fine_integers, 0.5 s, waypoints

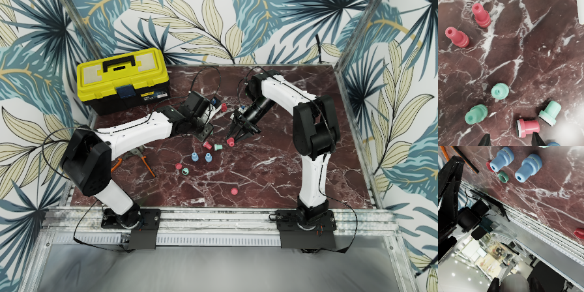R 246 -48 151, -53 65 -55, -25 -73 -63, 24. L 314 46 114, 44 -29 -85, -67 -74 -9, 31. Camera -159 -24 879, 46 2 -89, 1 -100 -2
24634,-4841,15123,-22605,392,7869,2397,31370,4621,11396,27143,-10833,8114,3137

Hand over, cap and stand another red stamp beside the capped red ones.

24768,-4067,15143,-22263,981,8088,0,26018,5226,16050,24859,-13035,13215,3756
